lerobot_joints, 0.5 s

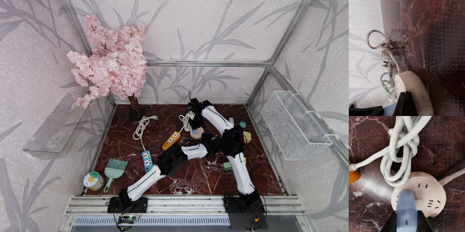R joints 26 140 132 -76 0 -3, 450 -82 77, 10 6 -99, 48 -88 0, 26. L joints -59 149 115 -10 -54 51, 424 -149 38, 91 4 -42, -42 -3 -91, 0. Camera -122 64 890, 64 0 -77, 0 -100 0
{"right_j1.pos": 26.2, "right_j2.pos": 139.8, "right_j3.pos": 132.4, "right_j4.pos": -75.7, "right_j5.pos": -0.2, "right_j6.pos": -2.5, "right_grip.pos": 28, "left_j1.pos": -59.4, "left_j2.pos": 149.5, "left_j3.pos": 114.8, "left_j4.pos": -9.9, "left_j5.pos": -53.7, "left_j6.pos": 51.0, "left_grip.pos": 0}

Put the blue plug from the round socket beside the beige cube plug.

{"right_j1.pos": 26.1, "right_j2.pos": 137.8, "right_j3.pos": 142.5, "right_j4.pos": -82.7, "right_j5.pos": -0.7, "right_j6.pos": -2.6, "right_grip.pos": 0, "left_j1.pos": -59.4, "left_j2.pos": 151.0, "left_j3.pos": 114.0, "left_j4.pos": -13.1, "left_j5.pos": -52.6, "left_j6.pos": 50.8, "left_grip.pos": 0}
